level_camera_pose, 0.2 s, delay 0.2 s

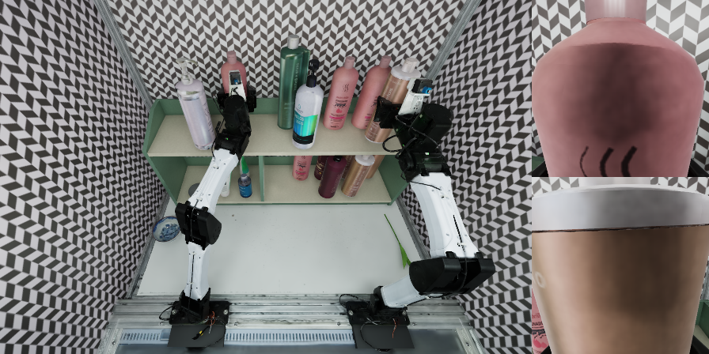R 377 367 592, 1 -10 99, 100 1 -1, 73. L -109 386 707, -17 -21 96, 98 0 18, 79. Camera 899, -1 78 63, 100 1 0
R594592398501490599600501499073 L473597427483479596598500518079

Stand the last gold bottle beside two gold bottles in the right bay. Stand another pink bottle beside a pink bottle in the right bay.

R594592399501489599600501499033 L473596426483479596598500517039
